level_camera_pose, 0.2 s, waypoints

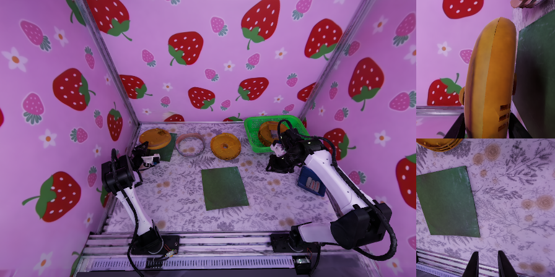R 286 686 388, -29 94 18, 96 30 -1, 20. L -352 780 596, 30 0 95, 0 100 0, 44. Camera 874, 0 77 64, 100 0 0
R571672347471594518596530499020 L412695399530500595500600500044

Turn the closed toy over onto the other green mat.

L412695399530500595500600500000
